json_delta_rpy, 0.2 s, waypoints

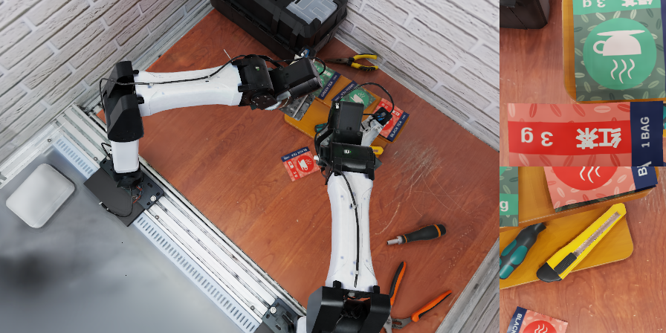R 394 -108 192, 53 -5 -84, -11 -99 -1, 89. L 420 95 183, 58 8 -81, 10 -100 -3, 77. Camera 32 -116 957, 22 20 -96, 66 -75 0

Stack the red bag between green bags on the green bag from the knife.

{"right": {"position": {"x": -0.4, "y": -0.5, "z": 0.4}, "rotation": {"roll": 0.1, "pitch": 0.1, "yaw": 0.7}}, "left": {"position": {"x": 43.5, "y": -15.8, "z": 10.8}, "rotation": {"roll": -1.0, "pitch": -1.5, "yaw": -4.5}, "grip": 0.82}}
